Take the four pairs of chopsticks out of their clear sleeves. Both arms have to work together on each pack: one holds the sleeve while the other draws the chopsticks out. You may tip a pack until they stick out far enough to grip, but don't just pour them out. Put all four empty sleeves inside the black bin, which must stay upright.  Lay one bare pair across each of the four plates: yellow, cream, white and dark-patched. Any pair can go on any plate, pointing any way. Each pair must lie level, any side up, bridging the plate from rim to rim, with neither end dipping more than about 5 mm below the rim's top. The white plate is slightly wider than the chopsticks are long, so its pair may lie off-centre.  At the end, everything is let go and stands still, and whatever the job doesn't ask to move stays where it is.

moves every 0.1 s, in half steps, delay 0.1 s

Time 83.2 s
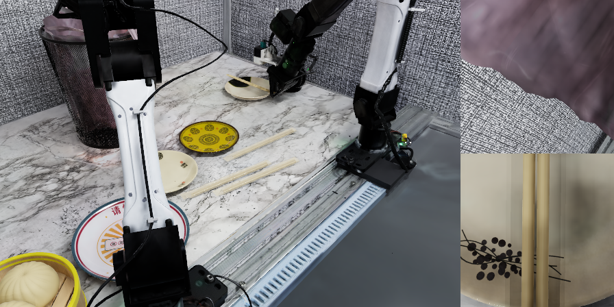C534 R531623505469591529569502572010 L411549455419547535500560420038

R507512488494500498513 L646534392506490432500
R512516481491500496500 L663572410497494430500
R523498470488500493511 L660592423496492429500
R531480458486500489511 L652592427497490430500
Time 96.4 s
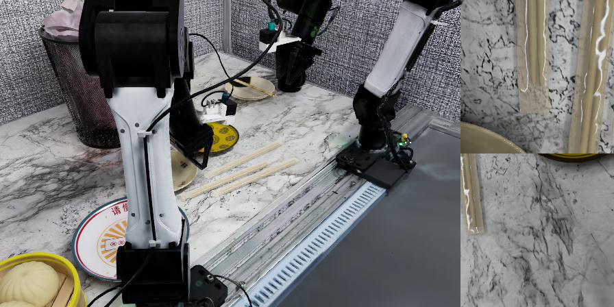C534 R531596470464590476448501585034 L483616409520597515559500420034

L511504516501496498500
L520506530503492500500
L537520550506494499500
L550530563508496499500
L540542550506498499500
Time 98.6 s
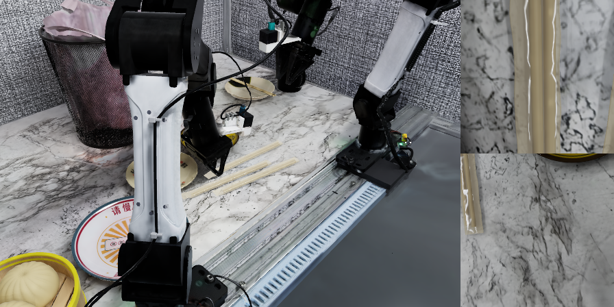C534 R531596470464590477448501585034 L492627417520597515559500419018

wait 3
L498500493497500500505
L497502488494498501500
L491492466482498507500
L482484444472496514500
L469444424457496530500
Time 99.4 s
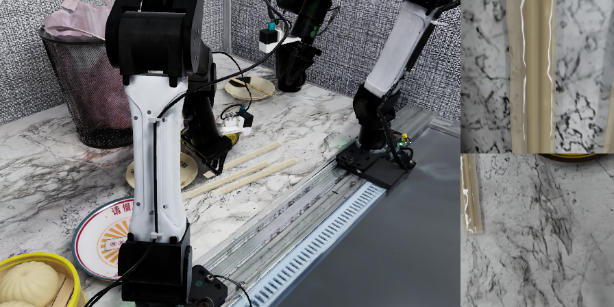C534 R531596470464590476448501585034 L492627416520597513559499420014

L459408412445496546500
L459372432445500556500
L460356443447500560500
L471380468459500552500
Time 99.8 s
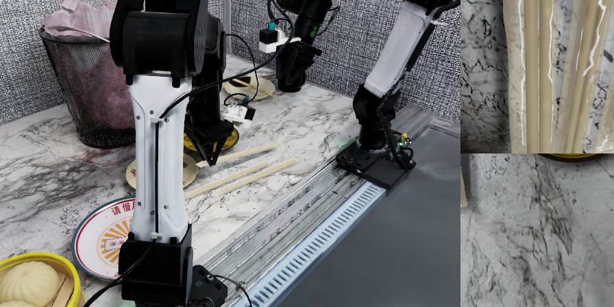C534 R531596470464590476448501585034 L489614411501600496560496420014

L479406482466500545500
L491446496480500527500
L500472513495500514500
L509494524507500500500
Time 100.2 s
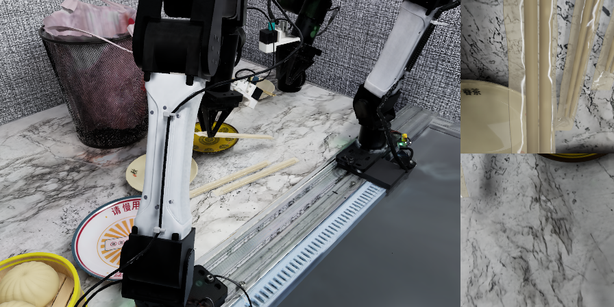C534 R531596470464590476448501585034 L489601414484598487559499419014

L518506539517502490500
L526526555531504476500
L532546561542506464500
R499500502 L529554544544508455500
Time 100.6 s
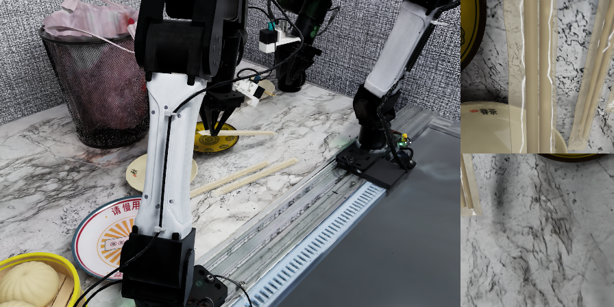C534 R531596470464590476448501585034 L491606418487599493558502419014

R496500505501502498500 L522538547550508450500
R479502494 L496520522548508453500
R461504486503500502500 L475512494540508457500
R430508457503492502500 L435490446529504464500
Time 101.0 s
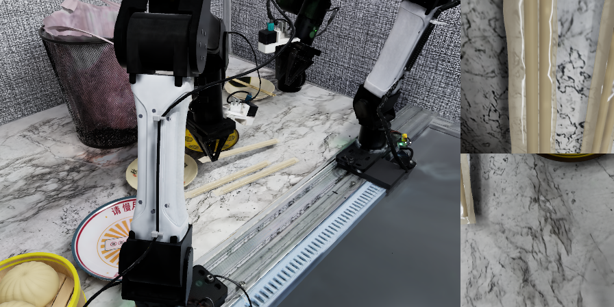C534 R530597470464590476448502585034 L489618415506600504558500418014

R410512433503484502500 L406468415520500473500
R405516416502478501500 L388448409518494479500
R411518416502476501500 L384442411516492485500
R436516435500480500500 L408458433512488491500
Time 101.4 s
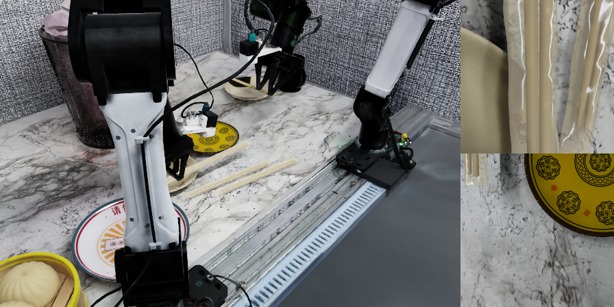C534 R517599457468590471436501577034 L470617399516598511564498423014

R457510450501482498500 L433476450506484495500
R474498478503492502500 L474486475505492494500
R480490493505496504500 L497488490505500494500
R483486502504500505500 L506484499506502495500
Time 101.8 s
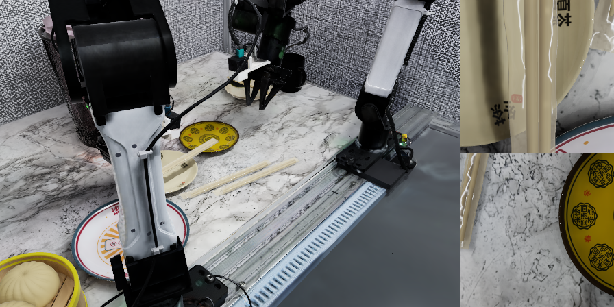C534 R513603448474590466428505569034 L458615391516598515571499430014

R485486504504502505500 L509484502506502495500
R485486504504502505500 L509484502506502495500
R485486504504500505500 L509484502506502495500
R486488502504500505500 L506486502505500496500
